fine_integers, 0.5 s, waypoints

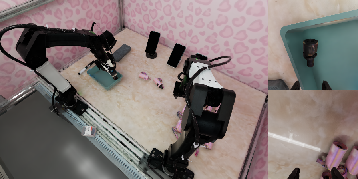R 304 -212 89, 6 1 -100, 25 -97 0, 40. L 273 232 81, 21 -9 -97, -89 39 -23, 28. Camera -169 -224 733, 49 31 -81, 53 -84 0
30383,-21215,8928,-31091,-3911,-931,3958,27337,23245,8085,-16350,25153,-2947,2773

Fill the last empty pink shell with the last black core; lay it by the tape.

32088,-13985,8443,-29316,-10522,-981,3877,27316,23250,8079,-16362,25169,-2921,2882
